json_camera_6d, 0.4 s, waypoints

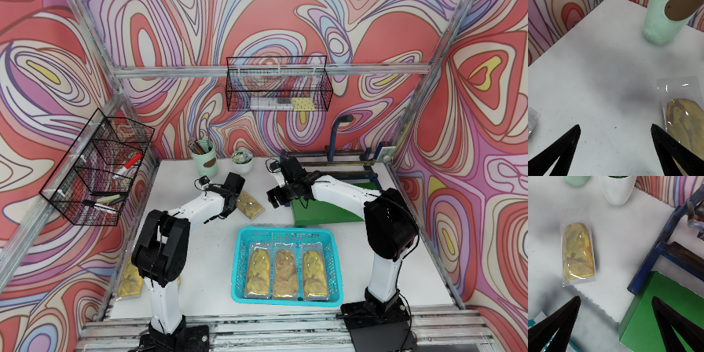R 62 68 947, -31 18 93, 83 -43 36, 92. L -197 117 947, -45 15 88, 75 -46 47, 92. Camera 880, -1 -66 -75
{"right": {"position": [0.062, 0.068, 0.947], "rotation": [-0.465, -0.885, 0.014, 0.829, -0.429, 0.359], "gripper": 0.092}, "left": {"position": [-0.197, 0.117, 0.947], "rotation": [-0.476, -0.874, -0.093, 0.754, -0.461, 0.467], "gripper": 0.092}}

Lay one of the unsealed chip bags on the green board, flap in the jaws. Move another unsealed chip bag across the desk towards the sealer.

{"right": {"position": [-0.068, 0.075, 1.002], "rotation": [-0.594, -0.796, -0.111, 0.669, -0.566, 0.482], "gripper": 0.092}, "left": {"position": [-0.268, 0.161, 0.895], "rotation": [-0.410, -0.910, 0.056, 0.871, -0.372, 0.321], "gripper": 0.092}}
